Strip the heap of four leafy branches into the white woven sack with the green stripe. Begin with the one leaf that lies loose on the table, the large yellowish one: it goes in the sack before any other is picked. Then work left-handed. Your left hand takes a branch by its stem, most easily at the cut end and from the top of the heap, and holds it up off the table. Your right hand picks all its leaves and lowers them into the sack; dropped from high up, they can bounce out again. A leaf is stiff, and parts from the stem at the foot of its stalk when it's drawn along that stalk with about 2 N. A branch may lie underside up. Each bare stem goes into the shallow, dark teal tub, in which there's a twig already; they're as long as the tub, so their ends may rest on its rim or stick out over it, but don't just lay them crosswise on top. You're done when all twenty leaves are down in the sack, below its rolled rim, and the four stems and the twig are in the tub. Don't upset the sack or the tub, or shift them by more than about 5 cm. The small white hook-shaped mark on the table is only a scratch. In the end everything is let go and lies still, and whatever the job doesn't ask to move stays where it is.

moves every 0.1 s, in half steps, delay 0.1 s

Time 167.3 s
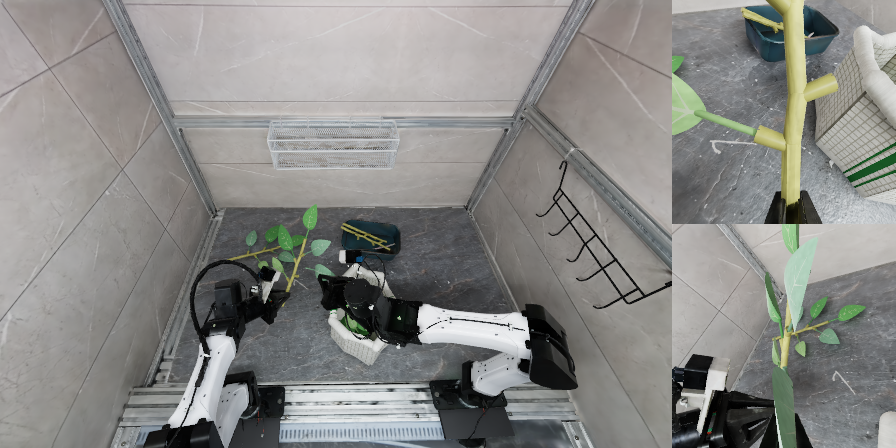C550 R489663343437530571572557540006 L464693345565548559574478436009

L498498502
L498496502
L496496504
L496496504
L498498502
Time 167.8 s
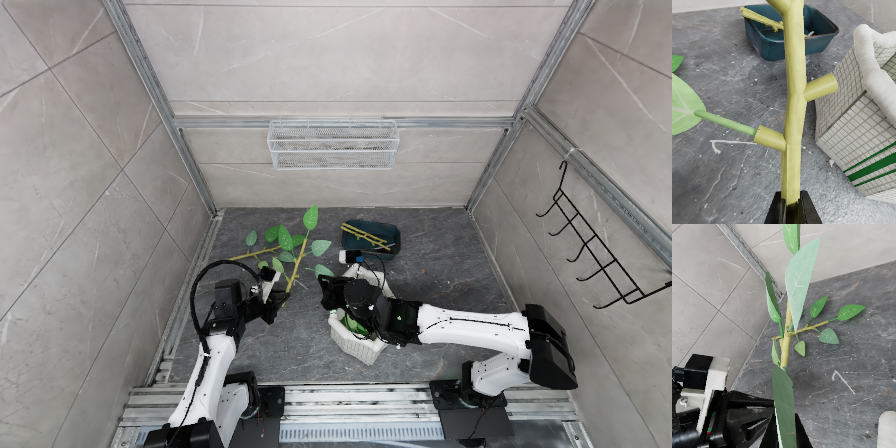C550 R490663343437531571572557540006 L464693345565548559574478436009

hold
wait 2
R522498500497496492494 L489512507503508506492
R544500498493490485494 L479524514503520512492
R560498493488486481494 L472534519503530514492
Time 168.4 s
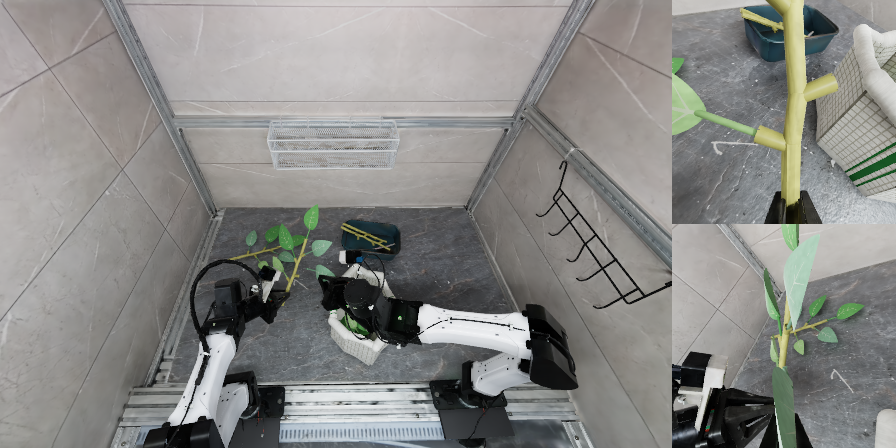C550 R491663342437533570573556540006 L462694346565549558573481434009

R570500494486484477495 L471540517505538514492
R569514488483480471494 L480536506509540511492
R565526484481476466494 L490526499513540509492
R563528482479474464494 L497518494512536505492
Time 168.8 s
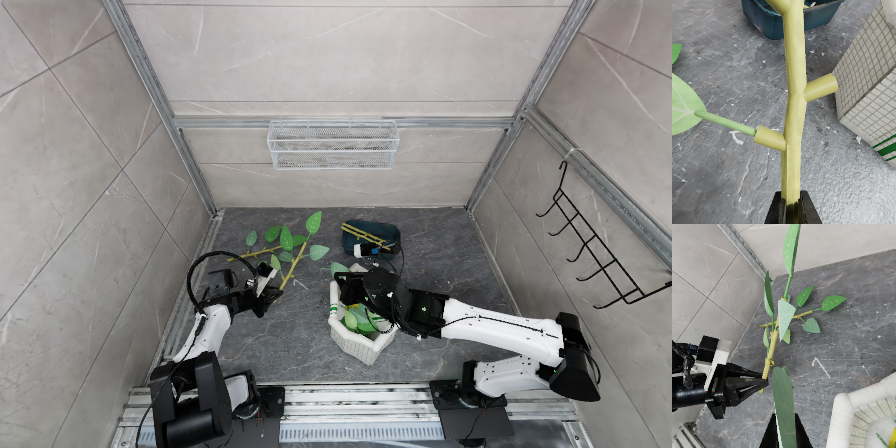C550 R503662343437544564576552539006 L456701351568555548564486424009

R561524481479472466494 L499518492508530501492
R556524479477468466494 L501514490506524499492
R552532477475466466495 L503512490504518498492
R540544476473464464494 L505508490502514496492
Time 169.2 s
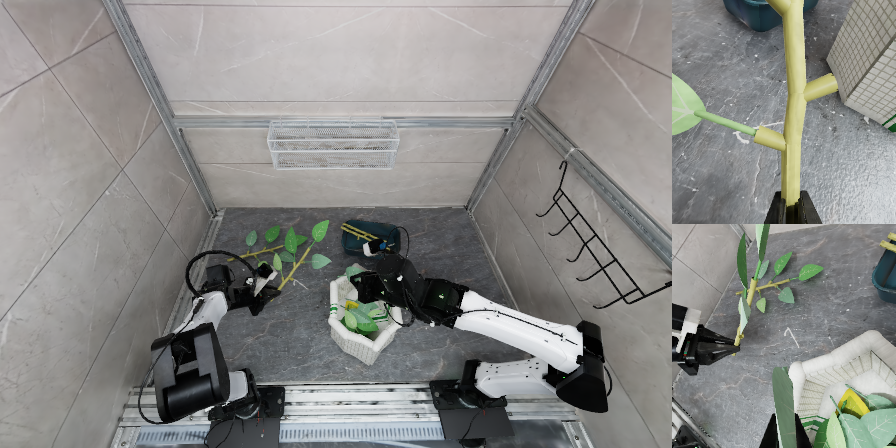C550 R513667343441561552581543540006 L454704352571557542555492417009

R532556473471464464494 L505506490499512494492
R518566474471464464494 L507504489497508492492
R510576477471464464494 L509502487497506490492
R502576480471466468495 L511500485495504490492
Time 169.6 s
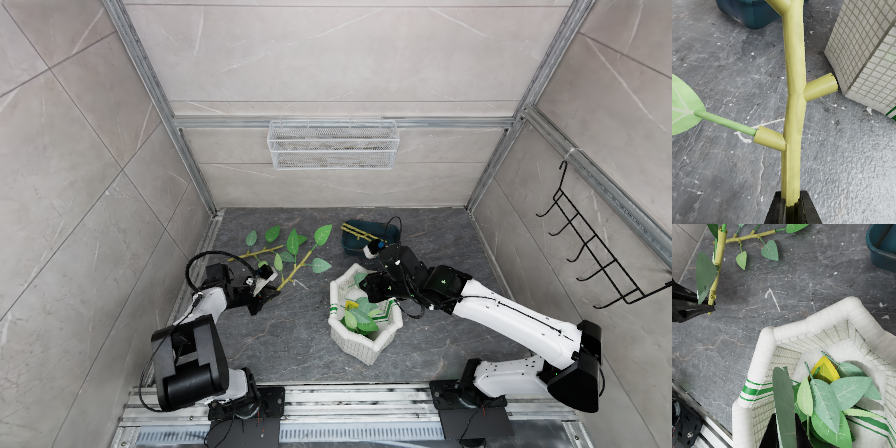C550 R518676341447577535582535545006 L454705353572557540552496415009

R498570482471468472495 L511500485493504489492
R495566486474470474495 L509500487493502489492
R493564487474472476495 L509500487493502489492
R493562487474472478495 L507498489495500490492
